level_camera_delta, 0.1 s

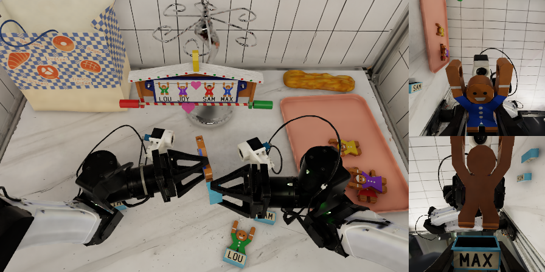R 29 518 222, -100 7 3, 7 100 -5, 47. L 1 525 276, 97 -4 23, -6 -100 6, 33. Camera 714, 1 83 56, 100 -1 0

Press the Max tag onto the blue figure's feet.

R500500500500500500456 L500500500500500500467
